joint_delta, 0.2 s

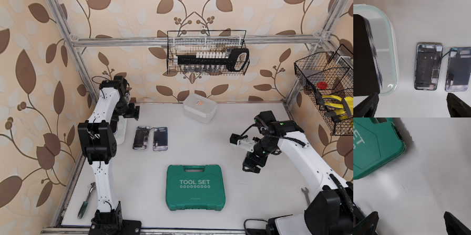R joints 12 80 71 -72 -11 -51, 247 -218 159, 10 22 -97, 90 -44 0, 91. L joints 4 124 121 -77 0 -1, 458 335 147, 18 1 -98, 9 -100 0, 90. Camera -176 18 893, 66 7 -75, 7 -100 -4

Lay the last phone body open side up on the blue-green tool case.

R500500500500500500501 L466547498495499476501
